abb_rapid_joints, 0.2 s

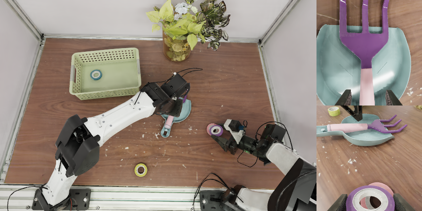R joints -32 88 29 -24 -64 -80, 258 -285 48, 51 74 -44, 81 -59 -4, 53. L joints -50 133 113 -50 1 -33, 349 -103 57, 22 -28 -94, -30 -93 21, 42. Camera 67 -39 777, 38 0 -93, 2 -100 1
T_ROB_R: MoveAbsJ [-32.4,88.4,28.9,-24.0,-63.8,-80.3], vmax, fine, tool0;
T_ROB_R: g_MoveTo 53.0;
T_ROB_L: MoveAbsJ [-50.0,132.9,113.2,-49.9,1.0,-33.4], vmax, fine, tool0;
T_ROB_L: g_MoveTo 42.2;

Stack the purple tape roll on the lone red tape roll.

T_ROB_R: MoveAbsJ [-29.1,88.5,27.2,-12.0,-62.5,-71.0], vmax, fine, tool0;
T_ROB_R: g_MoveTo 49.1;
T_ROB_L: MoveAbsJ [-50.1,133.9,111.0,-47.1,1.1,-33.0], vmax, fine, tool0;
T_ROB_L: g_MoveTo 41.9;
